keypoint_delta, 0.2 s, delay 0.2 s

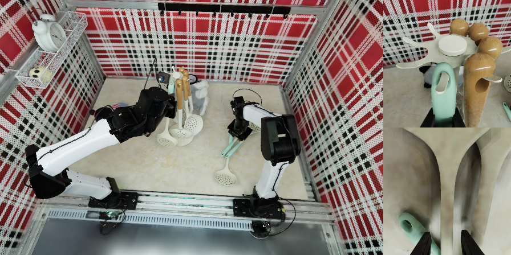R 238 858 520, 7 100 6, 75 -1 -66, 31. L -75 532 497, 27 34 90, 95 4 -30, 19. Camera 885, 1 83 56, 100 -1 0

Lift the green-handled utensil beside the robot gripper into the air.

R500477499518499480472501521 L527517493460462525494464509
